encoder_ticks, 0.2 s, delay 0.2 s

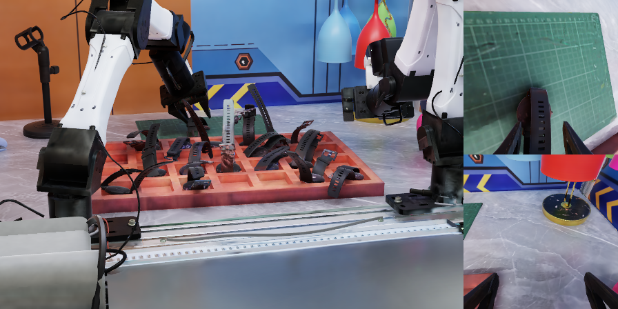R joints 4 89 19 46 11 3, 374 -317 82, 91 -15 -40, -14 -99 4, 96. L joints -25 143 121 -37 16 -18, 528 22 44, 34 -43 -84, -24 -90 36, 47. Camera -1071 299 471, 93 -21 -30, -22 -98 0
2088,3060,2266,2570,2173,2079,96,1767,3674,3420,1626,2225,1840,47

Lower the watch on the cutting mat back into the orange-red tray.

2088,3060,2266,2570,2173,2079,96,1766,3662,3421,1624,2224,1840,13
